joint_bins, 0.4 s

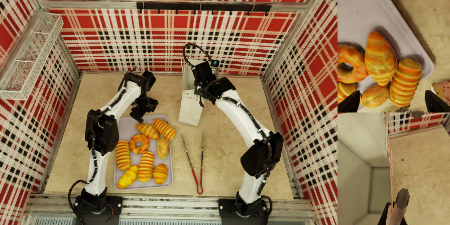R joints 28 107 108 -56 29 35, 451 -156 261, 67 -19 -72, -28 -96 0, 2. L joints -23 126 116 -80 7 -78, 388 123 111, -5 -10 -99, 82 -57 2, 84. Camera -125 15 970, 53 0 -85, 2 -100 1

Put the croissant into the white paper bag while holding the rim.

128 128 128 128 128 128 0 129 132 126 129 129 121 242
